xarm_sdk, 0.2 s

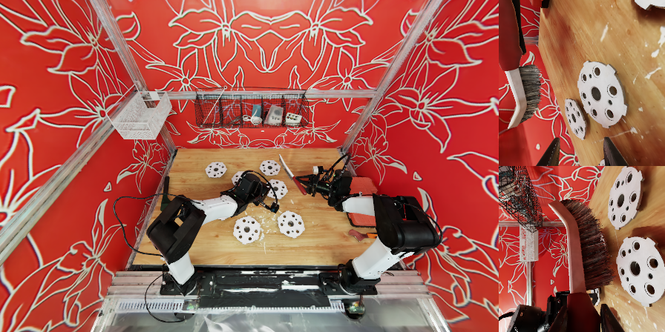R 393 -166 146, 50 84 -19, -5 -19 -98, 30. L 362 -18 112, 56 -62 -55, -37 40 -84, 36. Camera -60 64 791, 64 1 -76, 0 -100 -1
right.set_servo_cartesian([393.0, -166.2, 146.0, -101.0, -3.1, -30.0])
right.set_gripper_position(271)
left.set_servo_cartesian([361.7, -17.6, 112.2, -123.3, -0.4, -137.8])
left.set_gripper_position(333)

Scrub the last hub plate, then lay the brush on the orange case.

right.set_servo_cartesian([382.2, -193.6, 132.1, -104.0, -10.8, -34.5])
right.set_gripper_position(0)
left.set_servo_cartesian([356.7, -10.4, 101.8, -126.2, -0.6, -137.8])
left.set_gripper_position(336)
